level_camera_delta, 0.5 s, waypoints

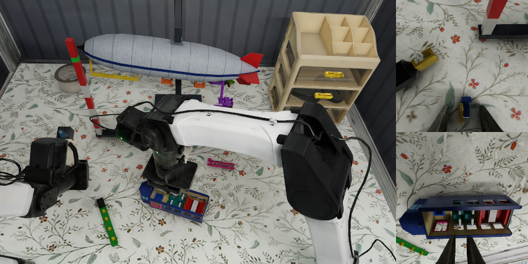R -27 617 327, 4 100 1, 95 -3 -31, 11. L -281 683 418, -1 70 71, 100 0 2, 36. Camera 696, 4 78 63, 100 -5 0

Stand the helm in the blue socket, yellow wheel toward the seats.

R500500500499500499499 L501500500500500500467
